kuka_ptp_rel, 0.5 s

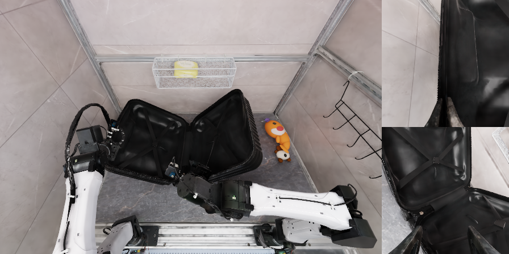R joints 79 90 78 -33 42 -8, 189 76 267, 75 38 -53, 65 -51 56, 60. L joints 17 61 63 -42 -10 36, 297 423 273, 66 37 -65, -4 -85 -52, 7. Camera -48 63 802, 64 0 -77, 0 -100 0

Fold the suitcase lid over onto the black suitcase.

R: PTP_REL {A1 -2.43, A2 -8.27, A3 -4.33, A4 -6.31, A5 2.07, A6 1.21}
R: GRIP(60.1)
L: PTP_REL {A1 -12.52, A2 0.34, A3 5.40, A4 -5.84, A5 -13.61, A6 -4.34}
L: GRIP(0.0)
